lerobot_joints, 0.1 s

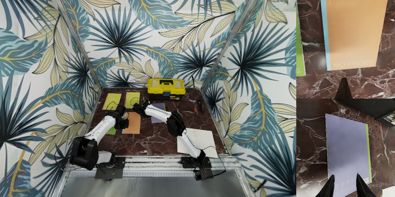R joints 51 140 123 -74 41 44, 378 -1 62, 49 -41 -77, 2 -88 48, 39. L joints -15 75 50 -53 7 -17, 236 221 82, 16 -16 -97, 0 -99 17, 0. Camera -137 46 906, 63 -1 -78, 0 -100 1
{"right_j1.pos": 51.3, "right_j2.pos": 140.2, "right_j3.pos": 122.6, "right_j4.pos": -73.9, "right_j5.pos": 41.2, "right_j6.pos": 44.0, "right_grip.pos": 41, "left_j1.pos": -15.1, "left_j2.pos": 75.0, "left_j3.pos": 49.9, "left_j4.pos": -52.6, "left_j5.pos": 6.7, "left_j6.pos": -16.7, "left_grip.pos": 0}

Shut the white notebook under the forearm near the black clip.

{"right_j1.pos": 51.2, "right_j2.pos": 139.9, "right_j3.pos": 122.9, "right_j4.pos": -74.6, "right_j5.pos": 43.4, "right_j6.pos": 43.9, "right_grip.pos": 42, "left_j1.pos": -15.1, "left_j2.pos": 75.0, "left_j3.pos": 49.9, "left_j4.pos": -52.6, "left_j5.pos": 6.7, "left_j6.pos": -16.7, "left_grip.pos": 0}
